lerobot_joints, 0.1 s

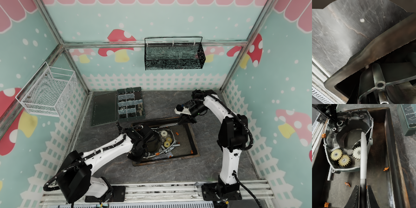R joints 11 122 106 -81 -48 -88, 354 -106 148, -24 71 -66, 97 17 -17, 11. L joints -45 84 57 -62 3 -107, 168 132 83, -2 -5 -100, 89 -45 0, 8. Camera -86 55 886, 62 -2 -79, -1 -100 1
{"right_j1.pos": 11.0, "right_j2.pos": 122.0, "right_j3.pos": 105.8, "right_j4.pos": -81.2, "right_j5.pos": -47.9, "right_j6.pos": -88.1, "right_grip.pos": 11, "left_j1.pos": -44.6, "left_j2.pos": 84.3, "left_j3.pos": 57.4, "left_j4.pos": -61.8, "left_j5.pos": 3.0, "left_j6.pos": -106.8, "left_grip.pos": 8}

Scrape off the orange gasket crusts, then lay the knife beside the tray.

{"right_j1.pos": 13.5, "right_j2.pos": 110.3, "right_j3.pos": 91.5, "right_j4.pos": -71.3, "right_j5.pos": -48.9, "right_j6.pos": -78.3, "right_grip.pos": 0, "left_j1.pos": -44.6, "left_j2.pos": 84.3, "left_j3.pos": 57.4, "left_j4.pos": -61.8, "left_j5.pos": 3.0, "left_j6.pos": -106.6, "left_grip.pos": 0}
